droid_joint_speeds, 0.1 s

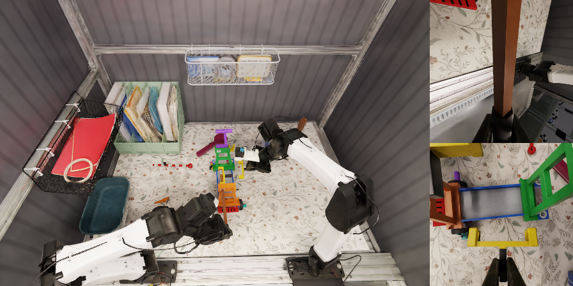R joints 23 103 92 -62 -24 -59, 338 -84 175, 8 48 -87, 100 -7 6, 7. L joints -66 56 49 -40 14 -72, 77 26 197, 3 -71 -71, 3 -71 71, 17. Camera -107 67 894, 63 -1 -78, -2 -100 0

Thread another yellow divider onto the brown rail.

[0.01, 0.13, 0.09, 0.00, -0.04, -0.04, 1.00, 0.00, 0.00, 0.00, 0.00, 0.00, 0.00, 1.00]
